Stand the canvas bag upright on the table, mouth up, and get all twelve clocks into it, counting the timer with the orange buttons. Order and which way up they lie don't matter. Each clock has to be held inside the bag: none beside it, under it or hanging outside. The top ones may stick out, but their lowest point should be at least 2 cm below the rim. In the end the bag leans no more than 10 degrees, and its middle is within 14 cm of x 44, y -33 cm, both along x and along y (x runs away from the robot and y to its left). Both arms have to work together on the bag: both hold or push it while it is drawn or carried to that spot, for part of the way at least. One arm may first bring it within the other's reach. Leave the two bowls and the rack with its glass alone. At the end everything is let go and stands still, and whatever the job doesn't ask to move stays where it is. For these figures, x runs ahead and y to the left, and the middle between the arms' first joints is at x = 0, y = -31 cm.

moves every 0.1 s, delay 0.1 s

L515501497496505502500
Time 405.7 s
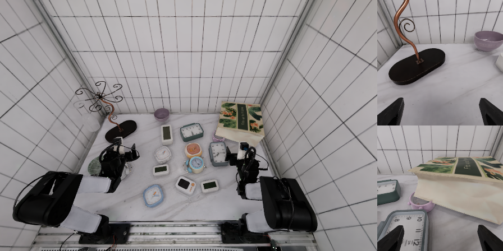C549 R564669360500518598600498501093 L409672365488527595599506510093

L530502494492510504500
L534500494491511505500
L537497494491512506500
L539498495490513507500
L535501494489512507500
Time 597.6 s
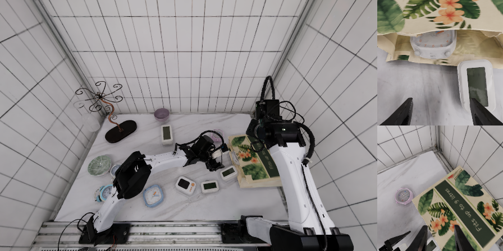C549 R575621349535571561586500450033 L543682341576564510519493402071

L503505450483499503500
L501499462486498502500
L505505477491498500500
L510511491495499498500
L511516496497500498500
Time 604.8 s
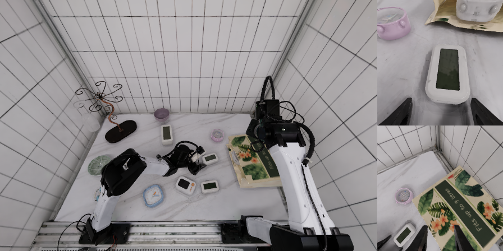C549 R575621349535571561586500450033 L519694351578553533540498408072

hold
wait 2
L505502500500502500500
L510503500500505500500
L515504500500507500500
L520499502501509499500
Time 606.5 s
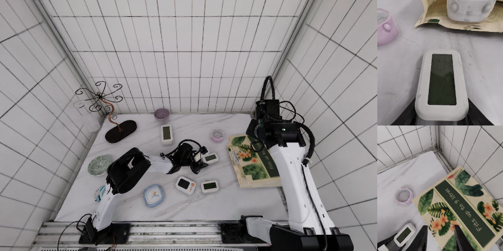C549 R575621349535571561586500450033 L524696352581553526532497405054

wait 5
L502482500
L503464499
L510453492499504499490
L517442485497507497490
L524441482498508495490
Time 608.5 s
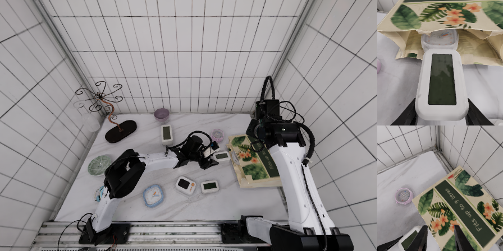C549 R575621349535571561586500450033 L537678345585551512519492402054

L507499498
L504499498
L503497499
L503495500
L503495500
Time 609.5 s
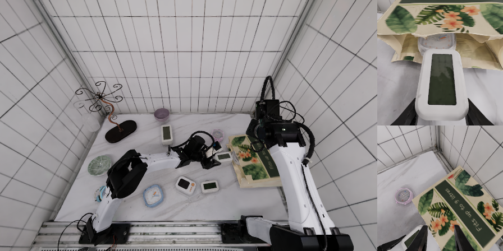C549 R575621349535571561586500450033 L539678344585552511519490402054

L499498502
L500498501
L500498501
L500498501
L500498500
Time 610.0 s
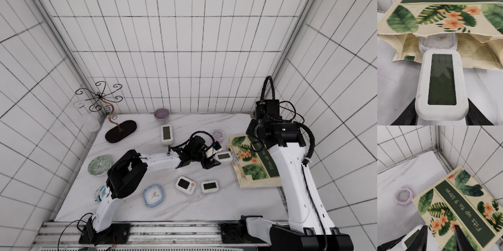C549 R575621349535571561586500450033 L539678345585552512520491402054

L500498500
L500498500
L507498501498500499490
L513498502497500500490
L521499503497500500490
L523507500496500502490
L522516499496500503490
L522519498495500504490
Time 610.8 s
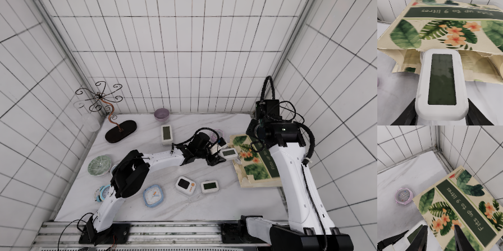C549 R575621349535571561586500450033 L546673347586549512519490402054

L522518500496500504490
L522515502497499504490
L513512501497499503490
L512511500498499503490
L511512501498499503490
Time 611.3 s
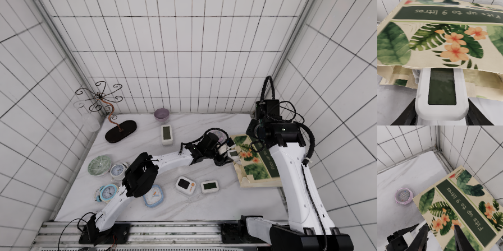C549 R575621349535571561586500450033 L555675347585551511519489403054

L514511502
L509513501
L507514500498500502490
L506513500498500502490
L508512501
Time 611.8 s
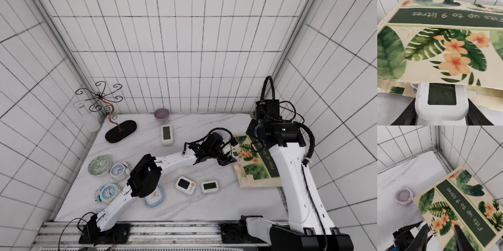C549 R575621349535571561586500450033 L559676348585551511520489403054

L509511500
L509511500
L507511499
L504511499
L501512499
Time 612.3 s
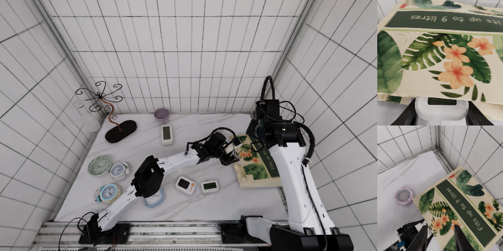C549 R575621349535571561586500450033 L563676348585551511519488403054

L500511500
L500511500
L500511500
L500510500
L500507500
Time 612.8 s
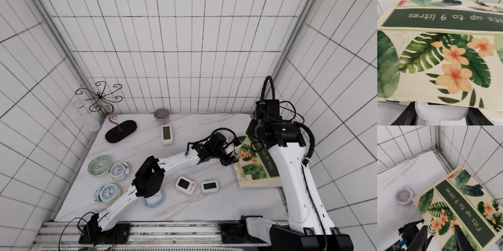C549 R575621349535571561586500450033 L563677348585552511520488403054

L501503500
L500502500
L500502500
L500502500
L500502500
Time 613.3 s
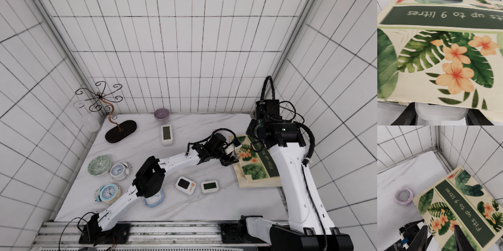C549 R575621349535571561586500450033 L563678348585552511520488403054

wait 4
L499502499
hold
L500504499
L500506499
L499506500500500501515
L499505499500500501515
L499505499499500501512
L499504499
L499503499
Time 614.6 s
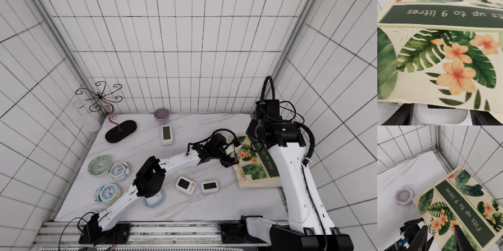C549 R575621349535571561586500450033 L563679348585552511520488403067

L499502499
L499502499
L499502499
L499502499
L499502499
L489501497
L478501495
L469494494
L472465499504500494500
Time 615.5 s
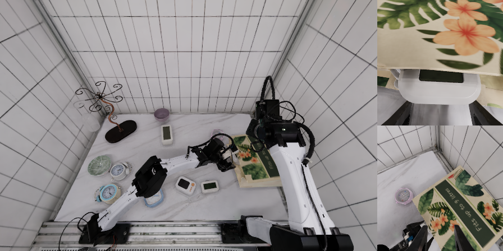C549 R575621349535571561586500450033 L556694343578562506521483404067

L486444498510497488482
L494447492512494487482
L504459485513491488465
L511469483513490489474
L515471484512491490487
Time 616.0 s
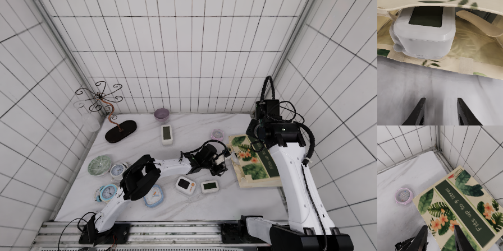C549 R575621349535571561586500450033 L550691336580558515526489404025

L511466495510492490500
L508461504509491490475
L507460505509491490475
L506461504508492491492
L506463501507493491500
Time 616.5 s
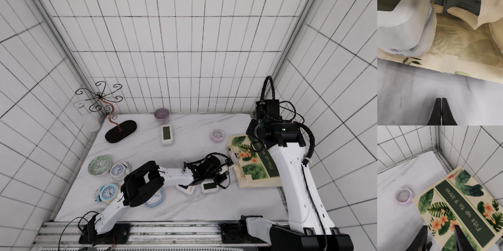C549 R575621349535571561586500450033 L552693331580555523531494405000

L507464498507495492500
L506465498506495492500
L506465500506495492500
L505465501506495492500
L505464503505496492500
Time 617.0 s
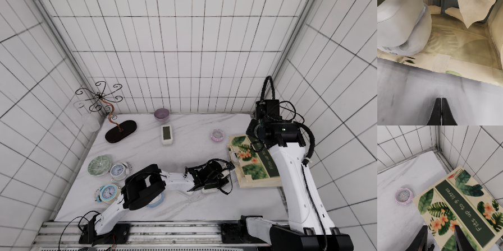C549 R575621349535571561586500450033 L554693328580553529535497406000

L504464505504497493500
L503464506504497493500
L503464506504498493500
L503464506504498493500
L503465505504498493500
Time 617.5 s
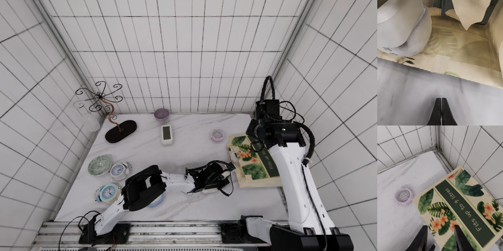C549 R575621349535571561586500450033 L554692328580552530537498407000

L503468505503498494500
L503478504502499495500
L501493502
L500503501
L499507500
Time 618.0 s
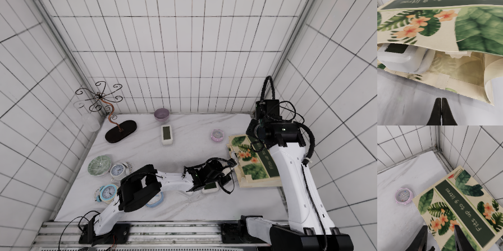C549 R575621349535571561586500450033 L555682329583545533538499407000

L499507500
L499507500
L499507500
L499506500
L499506500
L499506500
L499506500
L499506499
L497501513500503499514
L494495526501506497508
L494493529502507496505
L496488537504508493500
L503483536505510490505
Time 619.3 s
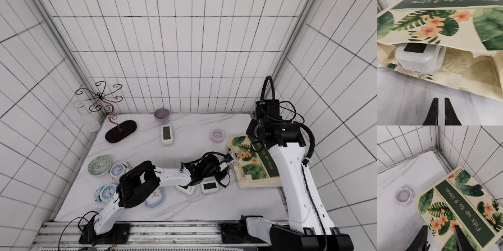C549 R575621349535571561586500450033 L551682339584544532537497407007

L508484522505511491505
L517487514504509492500
L526491507504507493500
L532494505504506493500
L530498503503505495500
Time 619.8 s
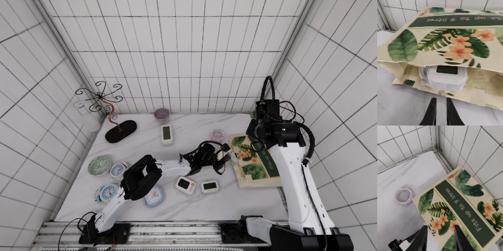C549 R575621349535571561586500450033 L555679348589536529532497405011

L529500502502504496500
L528499502502503497500
L511504488501503499495
L493511474499503502495
L489510475499502503500
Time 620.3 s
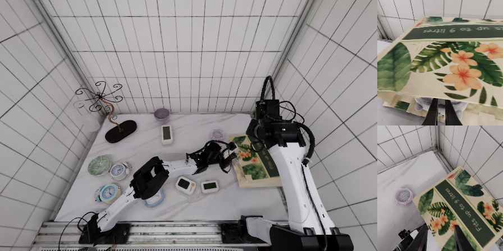C549 R575621349535571561586500450033 L563681349591532528530498405005

L494502474500502501496
L503484476504501495500
L509479484505500494500
L516479492505500493500
L521475507504499493500
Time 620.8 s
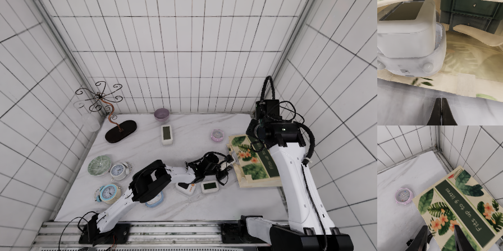C549 R575621349535571561586500450033 L559693338589540523527496404000

L522477518504499494500
L521488522502499496500
L517504521
L513514521499500503500
L511515524498499503500
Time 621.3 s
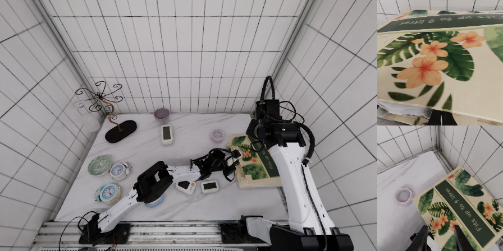C549 R575621349535571561586500450033 L570684344592531525527499404000

L507511524
L504509523
L500509522499501501500
L499509521
L485506510499503503500
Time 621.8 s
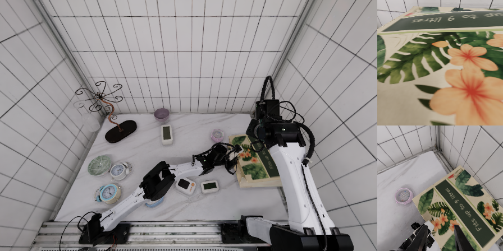C549 R575621349535571561586500450033 L572686352591531526528498404000

L472503501499503506500
L460498495499503508500
L458480492500503507500
L462476489500504506500
L469471489501504504500
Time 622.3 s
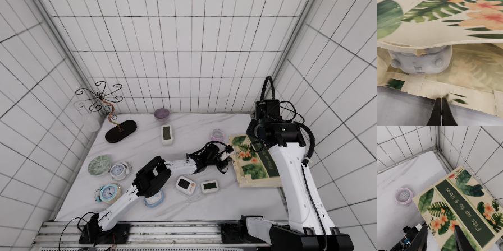C549 R575621349535571561586500450033 L559692351587542524528496404000

L476467491502504502500
L486469495503504500500
L487473496503503500500
L487478496502503500500
L486480495502503501500
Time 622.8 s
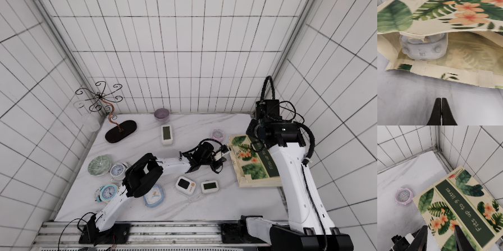C549 R575621349535571561586500450033 L550688348585548522527496404000

L488477497502503500500
L490475497502502499500
L491475497502502499500
L491476497502502499500
L492477498502502499500
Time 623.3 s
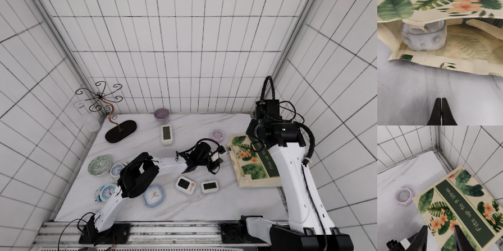C549 R575621349535571561586500450033 L546687347584551521527496404000

L493478499502502499500
L496478500502502498500
L498479500503503498500
L498480500503503498500
L498480499502503498500
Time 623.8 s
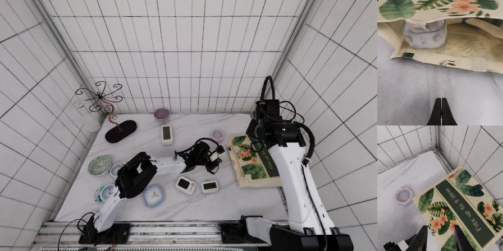C549 R575621349535571561586500450033 L544687346583552521526497404000

L499480500502502497500
L500481500502502497500
L500487500
L500496499
hold
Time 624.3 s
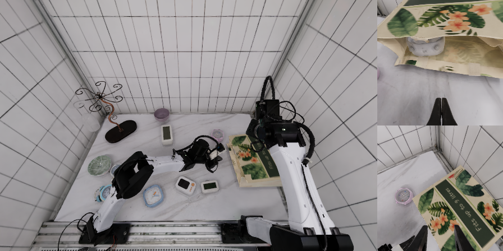C549 R575621349535571561586500450033 L544681346585549520524498403000

L500504500
L500502500
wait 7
L487502508500492500514
L473502515500484501512
L474499515500485501509
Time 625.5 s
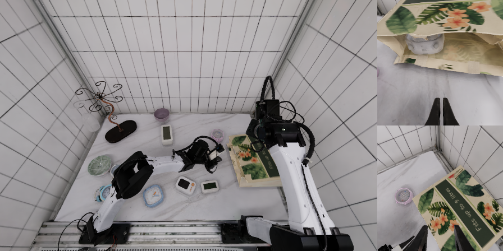C549 R575621349535571561586500450033 L540685346583552522527497404012

R493508510502502497525 L476487521501483498512
R485516520504504495525 L478479524503482496512
R480522527506505493513 L475483522503481497507
R480520533507507493519 L472486523502480498513
R482514536509508494518 L471489523502479498513
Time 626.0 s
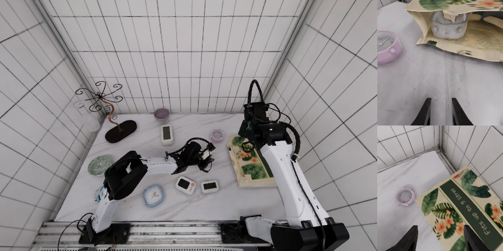C549 R569626353538569561587497450062 L531684350578553535543497410027

R482509537511509494509 L471489523502479498507
R482514535510508495513 L470489524502478498513
R482519533510508496513 L470488524502478498512
R484522532509507496507 L469488524502478498506
R485525530509506497505 L468489524502478498513
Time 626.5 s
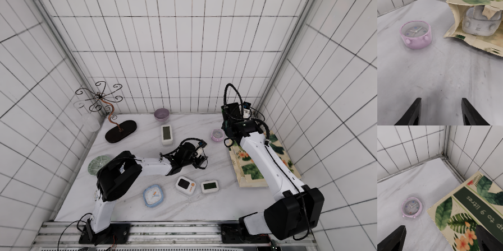C549 R560634366545562564584495446088 L520684357567553551562498421048

R485527529509506497500 L467489523502478498513
R485529527508505497500 L467490522502479498507
R486531526508505497500 L467490522502479498513
R487533525508504498500 L466490522502478498513
R488534523507504498500 L466490521502478498507
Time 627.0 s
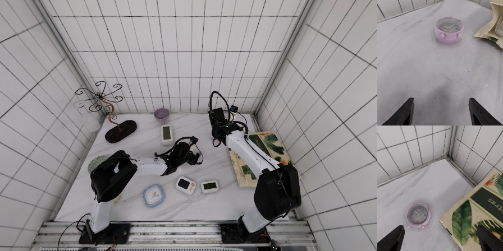C549 R554647376550556566582495442092 L508684363554553565577499437070

R489535522507504498500 L466491520501478499512
R489536521507504498500 L465492520501478499512
R489538520507503499500 L464493520501478500506
R490539519507503499500 L462495518501478500505
R490539518507503499500 L461497517500478501505
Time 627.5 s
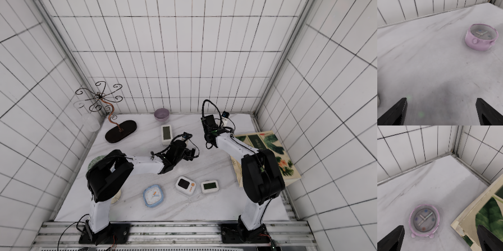C549 R549664385552552567580496440092 L496682371537552577591498458087

R491538517506503499500 L462498516500478501500
R491539516506503499500 L461497516500478501500
R491540516506502499500 L461496516500478501500
R491540515506502498500 L462495516500478501500
R494528510505502499500 L461494518500477501500
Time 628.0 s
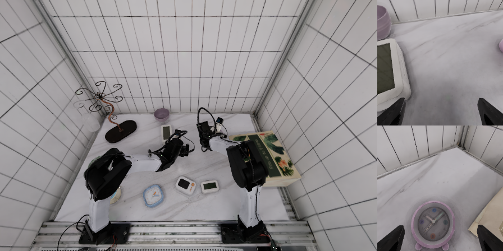C549 R546679391554549569580498439092 L485684376520553582597499477089

R496513505504502499500 L462492518501478501500
R499501502504502499500 L466491518502479501500
R499498501503502499500 L474493512501484501500
L479495510501486501500
L481497508500487502500
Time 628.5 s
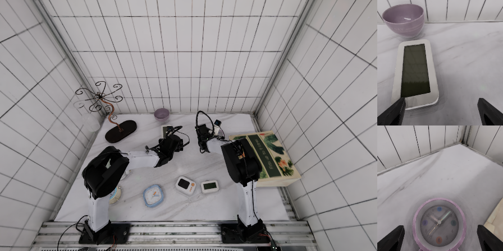C549 R545684393554547570579499439092 L473682381502553585600499498089

L481498509500487502500
R500502499 L481499509500488502500
R501503500 L482501507500489502500
R501502500 L483504506500490503500
L485504506500490503500
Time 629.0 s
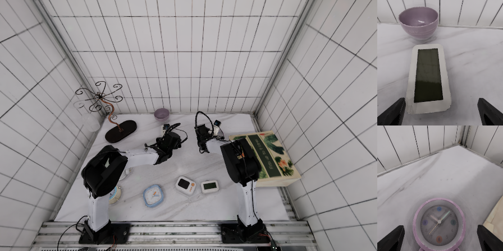C549 R545684393556546569578499438092 L469681384495553585600498508089

L486504506500491503500
L487504506499492503500
L489507504499493503500
L491507503499494504500
L494508502499495504500
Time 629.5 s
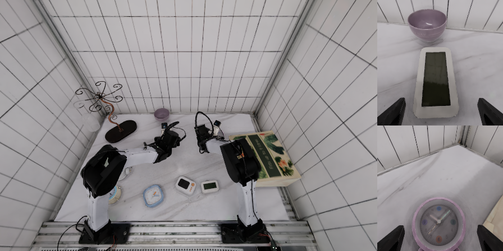C549 R545684393556546569578499438092 L466680385491552585599497512089

L494507502499496504500
L495507502499496503500
L495508502499496503500
L495507501499496503500
L496506500499497502500
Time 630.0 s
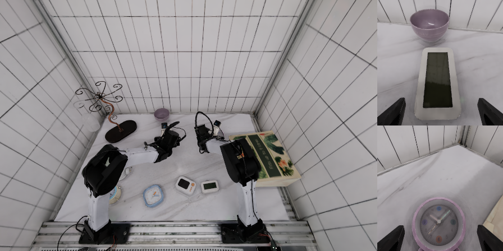C549 R545684393556546569578499438092 L465681385489552584599499514089

L498502500
hold
hold
hold
hold
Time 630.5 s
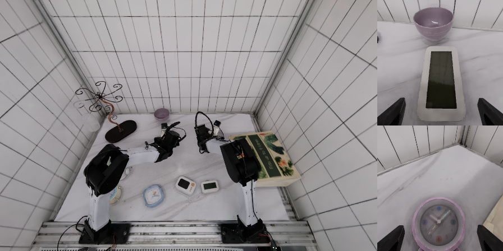C549 R545684393556546569578499438092 L464681386486553584599500517089

hold
L500515504
L500529508500501501500
L500533509
L499530510
L500521512
L502509510503502498500
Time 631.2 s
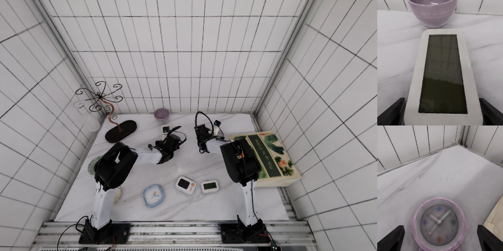C549 R545684393556546569578499438092 L464693387484554582598503518089

L503502508503502498500
L504496505502502498495
L503497504501502499495
L503498503501502499492
L503499502501502499492
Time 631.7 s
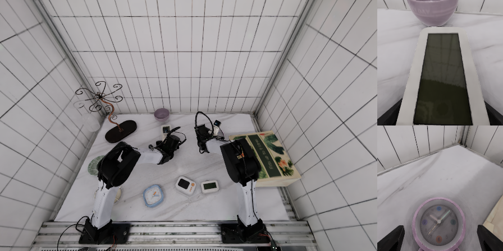C549 R545684393556546569578499438092 L464695389484553583598502518084

L502500502500502499492
L501501501500502499492
L501501500499502500492
L500501499499501500492
L501502498499501500492
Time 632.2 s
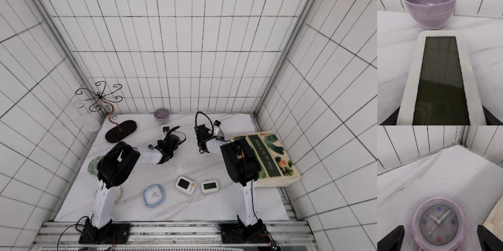C549 R545684393556546569578499438092 L464694390486552584599501516069

L501502498500500500492
L501502498500500500495
L500502498499500500506
R502514505 L500502498
R504528509 L500502498
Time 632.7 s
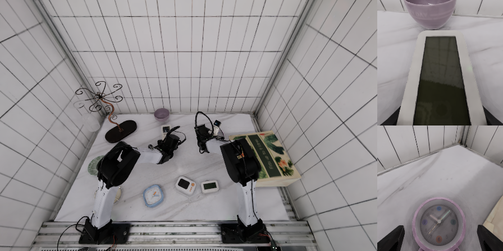C549 R545684393555546570578499438092 L464694390486552584599501516069

R504531510 L500501499
R506530509 L501488493
R506522510 L501474487
R504513510 L500471486
R502507507 L502471474500498500500
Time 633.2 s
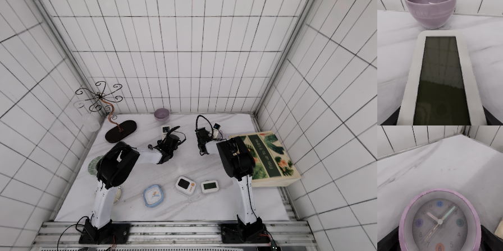C549 R546695395556547569578498438092 L464694388485554583599502516069

R501503504 L505472467503497499500
R501502503 L506472459505495498500
R501502502 L502472472506494498500
R501503502501500500495 L499471474507492498500
R501503501500500500495 L497470472508491498500
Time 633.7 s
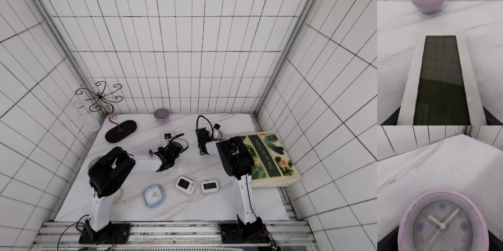C549 R546695396555546570579499438091 L467693374487558580599504513069

R501503501500500500492 L496469464508490498500
R502503500500500500492 L497468474508492498500
R501501500500500500492 L498469475508492498500
R500501500500500500492 L496471472508490498500
R500501500500500500495 L494473464508490499500
